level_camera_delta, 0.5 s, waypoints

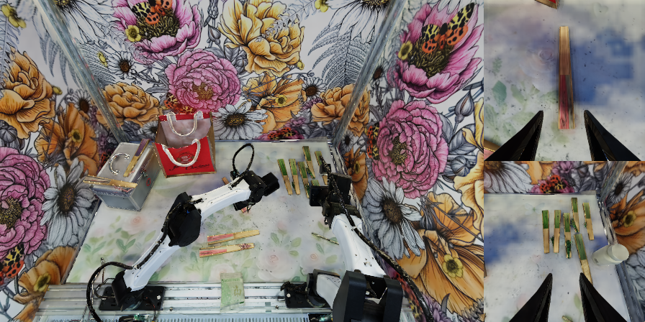R 287 720 463, 2 66 75, 100 -2 -1, 39. L -6 820 486, -25 87 43, 87 1 49, 59. Camera 878, 0 76 65, 100 0 0

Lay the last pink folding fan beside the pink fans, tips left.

R490485473505497502501 L500500500500500500501
